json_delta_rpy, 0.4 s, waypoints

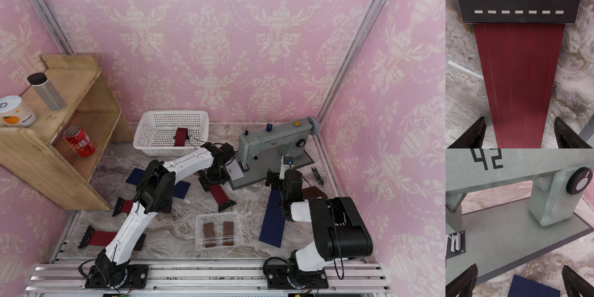R 376 -301 93, 91 -4 -42, -5 -100 0, 95. L 353 -16 13, 0 0 -100, 51 -86 0, 75. Camera -128 -55 867, 63 0 -77, 0 -100 0

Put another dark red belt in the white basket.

{"right": {"position": {"x": 0.0, "y": 0.0, "z": 0.1}}, "left": {"position": {"x": -1.2, "y": 0.6, "z": -3.7}, "rotation": {"roll": 0.5, "pitch": 0.7, "yaw": 0.0}, "grip": 0.62}}
